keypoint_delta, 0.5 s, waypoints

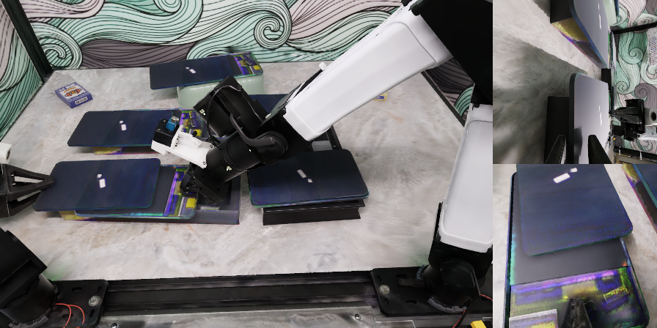R -118 449 402, -70 70 16, 21 -1 98, 0. L -380 455 413, 79 35 51, 40 -92 1, 20. Camera 508, -2 70 71, 100 2 0

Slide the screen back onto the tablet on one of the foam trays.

R504507498507507497507508497 L500500502491513503505482504
